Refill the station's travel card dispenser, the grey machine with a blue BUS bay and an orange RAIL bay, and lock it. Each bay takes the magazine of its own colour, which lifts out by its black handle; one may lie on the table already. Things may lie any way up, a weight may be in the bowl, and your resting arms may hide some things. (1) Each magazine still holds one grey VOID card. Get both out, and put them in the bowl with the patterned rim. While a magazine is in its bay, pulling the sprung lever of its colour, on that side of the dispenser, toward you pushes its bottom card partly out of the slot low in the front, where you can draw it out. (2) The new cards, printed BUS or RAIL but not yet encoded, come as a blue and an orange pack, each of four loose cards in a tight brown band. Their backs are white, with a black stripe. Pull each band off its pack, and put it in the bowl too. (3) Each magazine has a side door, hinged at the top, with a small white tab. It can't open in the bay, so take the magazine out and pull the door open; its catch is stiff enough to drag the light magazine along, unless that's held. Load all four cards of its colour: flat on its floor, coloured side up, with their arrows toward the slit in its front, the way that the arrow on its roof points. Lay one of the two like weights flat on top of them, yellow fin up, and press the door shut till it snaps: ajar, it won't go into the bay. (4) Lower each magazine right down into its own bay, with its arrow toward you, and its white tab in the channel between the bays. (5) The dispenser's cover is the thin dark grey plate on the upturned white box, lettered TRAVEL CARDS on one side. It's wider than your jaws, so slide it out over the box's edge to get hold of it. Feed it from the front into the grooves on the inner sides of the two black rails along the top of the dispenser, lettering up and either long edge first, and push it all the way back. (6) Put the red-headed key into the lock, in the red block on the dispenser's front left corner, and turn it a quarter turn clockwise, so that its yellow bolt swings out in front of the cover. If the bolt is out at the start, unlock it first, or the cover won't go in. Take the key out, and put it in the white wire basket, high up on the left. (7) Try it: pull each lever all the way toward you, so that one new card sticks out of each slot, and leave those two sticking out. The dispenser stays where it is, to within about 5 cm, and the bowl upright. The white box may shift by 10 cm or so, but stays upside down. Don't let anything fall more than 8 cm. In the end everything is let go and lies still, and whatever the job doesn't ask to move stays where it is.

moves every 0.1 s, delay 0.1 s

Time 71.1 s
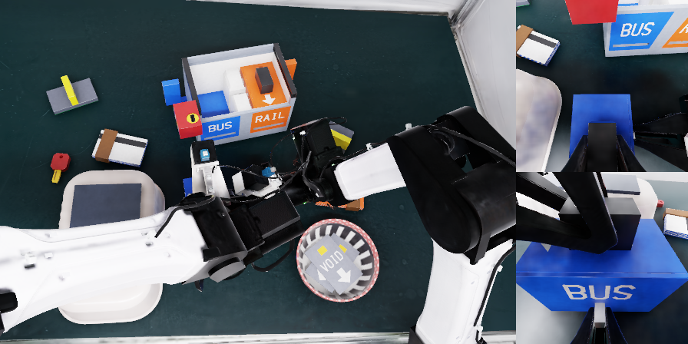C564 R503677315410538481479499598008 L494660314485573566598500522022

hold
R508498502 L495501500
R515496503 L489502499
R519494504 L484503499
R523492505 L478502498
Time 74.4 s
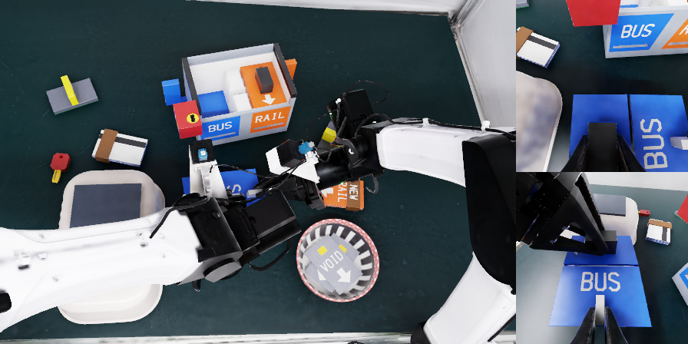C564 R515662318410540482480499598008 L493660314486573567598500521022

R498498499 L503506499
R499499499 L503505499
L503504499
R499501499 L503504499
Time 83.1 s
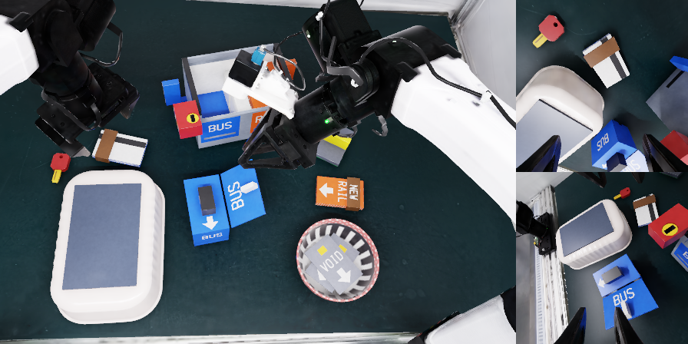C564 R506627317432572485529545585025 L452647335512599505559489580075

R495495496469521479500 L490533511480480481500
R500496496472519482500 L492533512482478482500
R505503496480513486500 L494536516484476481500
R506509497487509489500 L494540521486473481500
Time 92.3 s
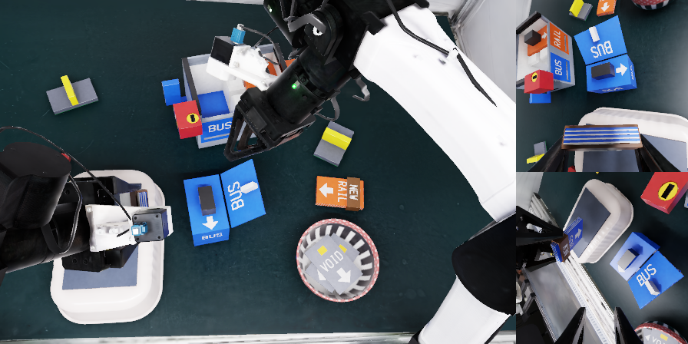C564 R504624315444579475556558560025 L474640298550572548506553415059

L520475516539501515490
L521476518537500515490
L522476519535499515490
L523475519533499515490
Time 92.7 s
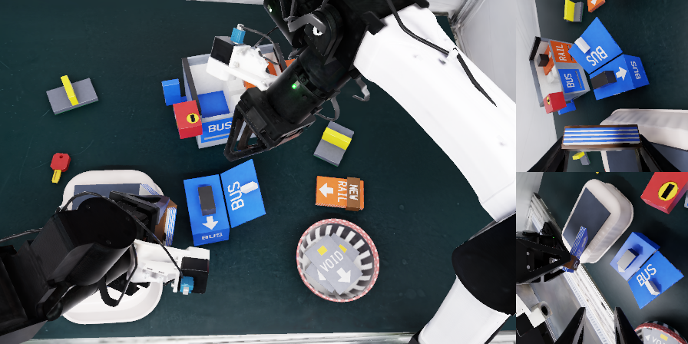C564 R504624315444579475556558560025 L482642297538567563480573434059

L527473521532499515490
L532469522532500515490
L537463524531500513490
L539459524529501512490
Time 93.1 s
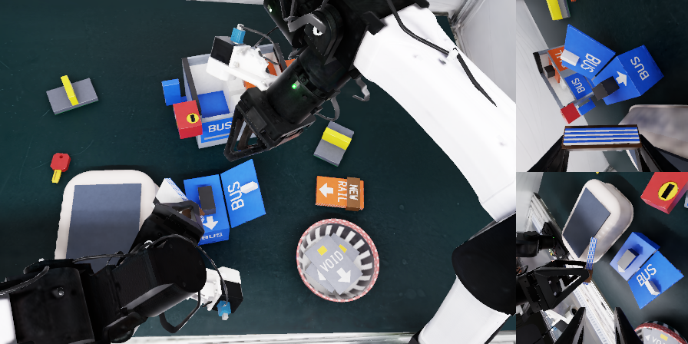C564 R504624315444579475556558560025 L490646299524560576453576455059

L535459523525500509490
L530462521522499507490
L519465517516498501490
L512467513511498496490
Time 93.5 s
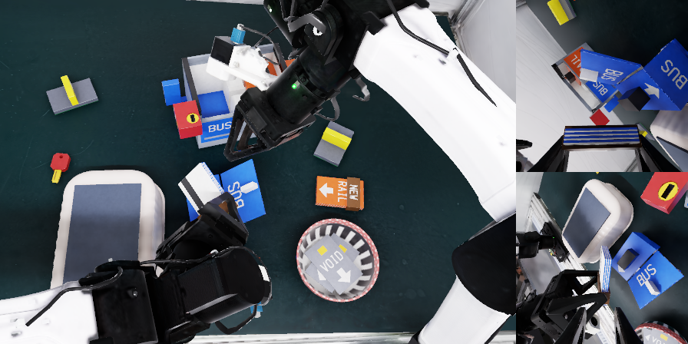C564 R504624315444579475556558560025 L499644303517551585437572470059

L506468510508498492490
L507469509506498490490
L507470508506498489490
L507471507505498489490
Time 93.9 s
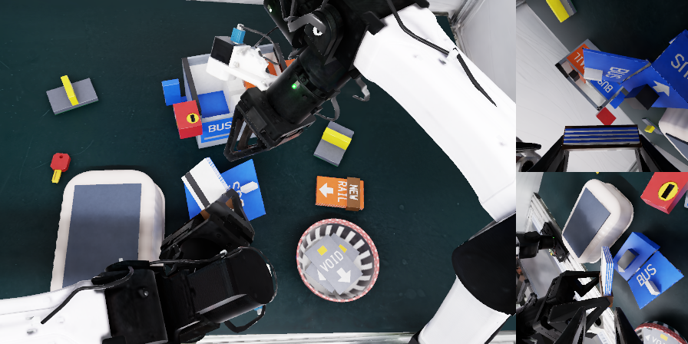C564 R504624315444579475556558560025 L499642304517548586436572472059

L505474507504498490490
L503479505503498492490
L501486503502499494490
L500495501
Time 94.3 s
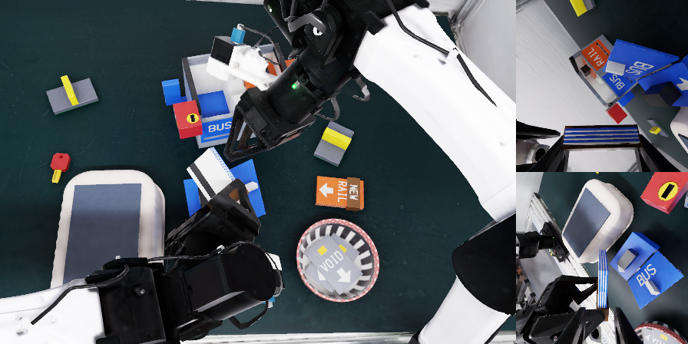C564 R504624315444579475556558560025 L501636306519543588442578475059

hold
L498503500
L498504500
L498504500
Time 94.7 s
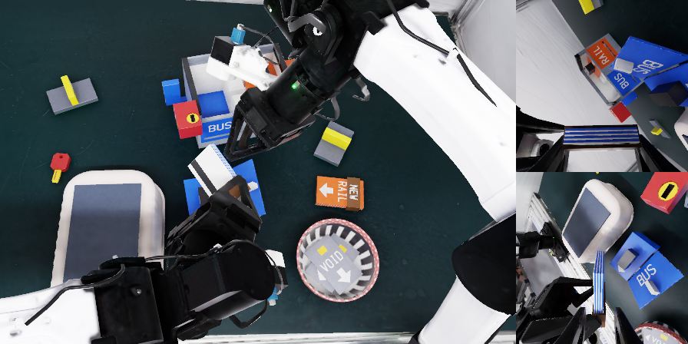C564 R504624315444579475556558560025 L501635306520542588443578475059

L498504500
L498504499
L499503499
L499504499
L499503499
L499503499
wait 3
R496505498
R493510496
R493510496
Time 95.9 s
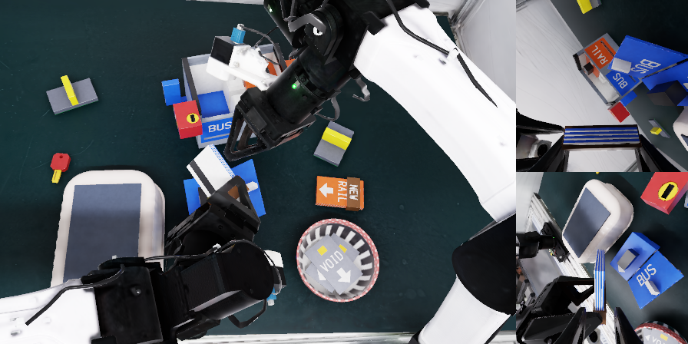C564 R504625315444579476556558560025 L501636306520543588443578475059

R491513495
R491513497
R492514498
R493512498
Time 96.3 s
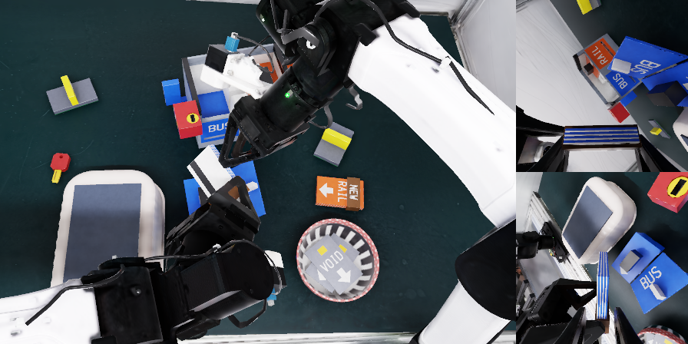C564 R502627314444579475555558560025 L501636306520543588443578475059

R493511499
R493511498
R493512498
R494512498
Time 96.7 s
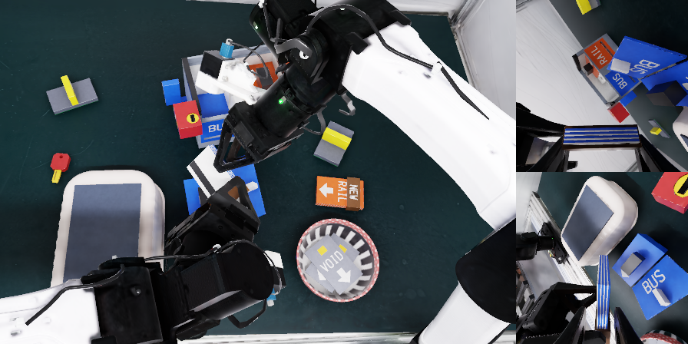C564 R501629313444579475555558560025 L501636306520543588443578475059

R495510499
R497508500
R498506500
R498506500
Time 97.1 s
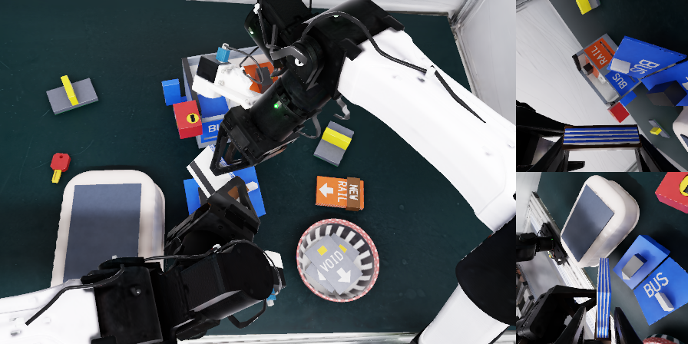C564 R500630313444579475555558560025 L501636306520543588443578475059

R499506499
R499506499
R499506499500501499475
R499504500501501499475
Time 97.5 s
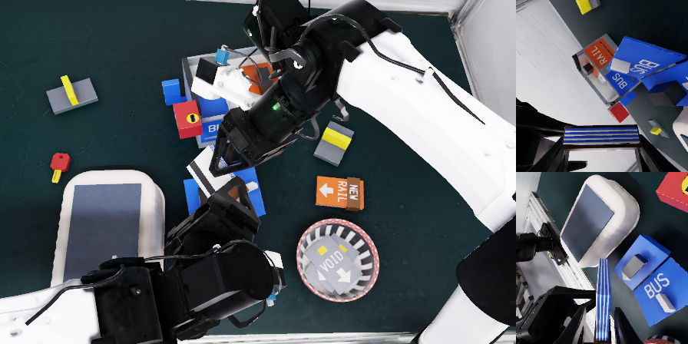C564 R500631313444579475556558560010 L501636306519543588443578475059

R500502501501501499490
R500500500500500500492
R500500500500500500492
R500500500500500500492
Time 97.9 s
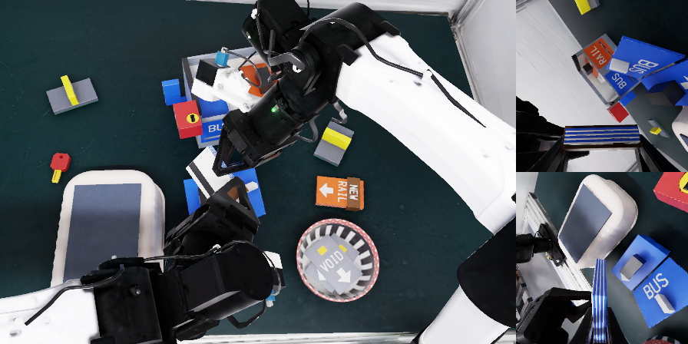C564 R499631313444579476556558559009 L501636305519543588442578475059

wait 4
R496497506503500502492 L506502496499502500490
R493495512506500505492 L511504492497505499490
R490492518509501507492 L515506488496507499490
R487490524512501509492 L519508485495508498490
R484488529514501510492 L524510481493510498490
R482487532516501511492 L528512478492512498490
R481485536517501513492 L531514476491514498490
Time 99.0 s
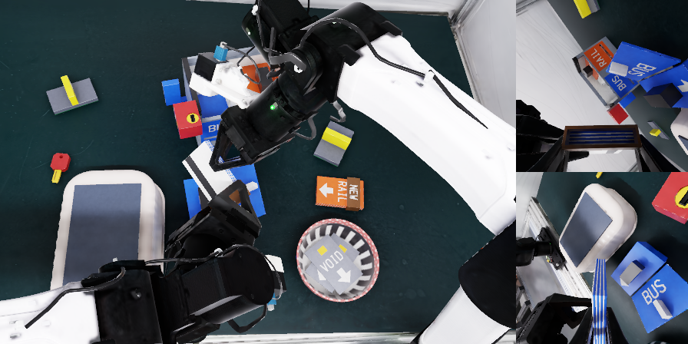C564 R498630315441578480554556562009 L502637303522545587442578475059

R481484537518501513492 L532513476491514497490
R487488527512501510492 L523509485494509498490
R492491517508500506492 L519507488496505498490
R496494511504500504492 L517505489498503499490
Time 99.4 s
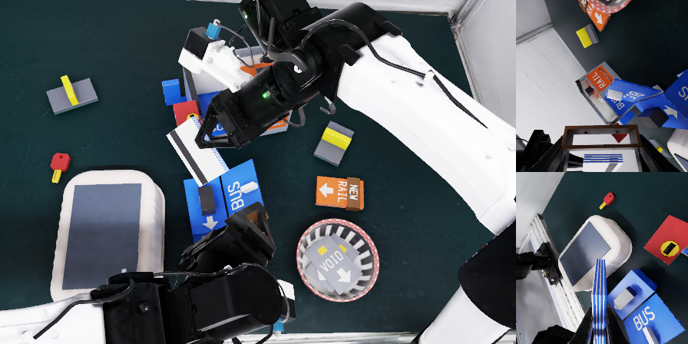C564 R493627322434574491549553569009 L508640298532550581441577476059

R498496508503500503492 L516505488498502499490
R498496508502500503492 L513504492
R499496507502500502492 L510503494
R499497506 L509503494
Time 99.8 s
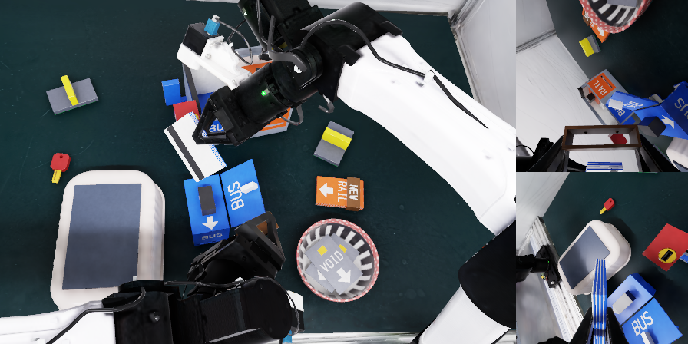C564 R492627323433574492549552570009 L512640295535550579442578476059

R499497505 L509505492
R498497504 L509506492
R498499502 L506506494
R499501501 L504505497
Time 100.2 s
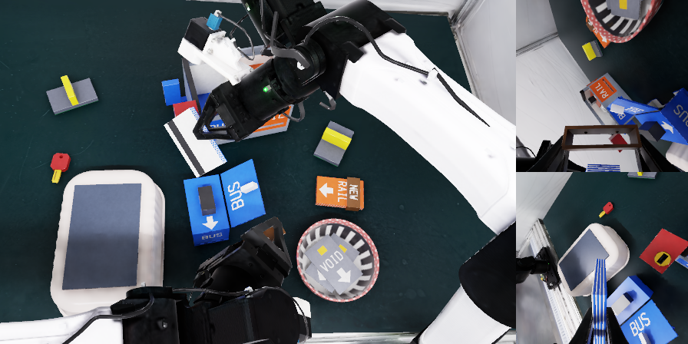C564 R492626324432573493548552571009 L514641293536550579443578476059

R499503500 L502504499
R500503500 L502504499
R500504500 L502504499
R500503500 L502504499
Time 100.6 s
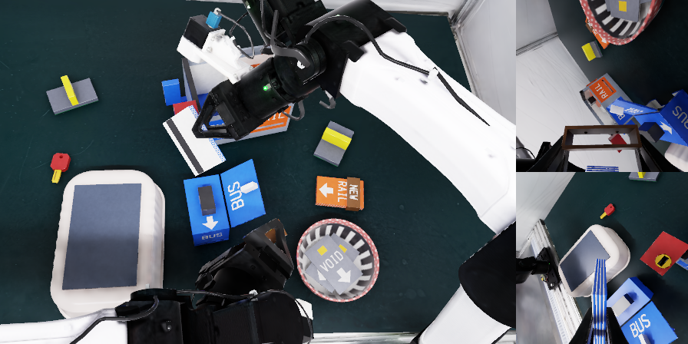C564 R492626324432573493548552571009 L514641293535550579442578476059

R500502500 L501503499
hold
hold
hold
